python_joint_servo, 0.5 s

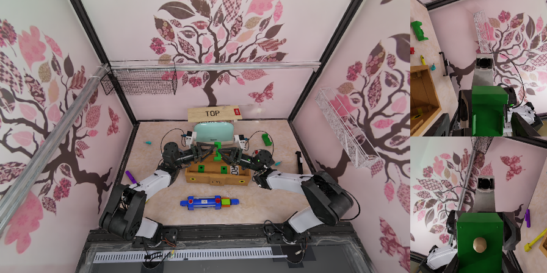R joints 32 89 35 65 -40 83, 291 -1 264, 31 94 16, 29 7 -95, 36. L joints -21 83 40 45 51 -76, 309 41 263, 29 -96 2, -26 -6 96, 61. Camera -128 71 888, 64 -1 -77, -2 -100 -1
right.servo_j([0.559, 1.545, 0.618, 1.132, -0.691, 1.441])
right.gripper.move(0.036)
left.servo_j([-0.373, 1.449, 0.694, 0.784, 0.896, -1.331])
left.gripper.move(0.061)

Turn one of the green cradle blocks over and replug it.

right.servo_j([0.559, 1.545, 0.618, 1.129, -0.691, 1.441])
right.gripper.move(0.025)
left.servo_j([-0.413, 1.489, 0.765, 0.788, 0.831, -1.325])
left.gripper.move(0.062)
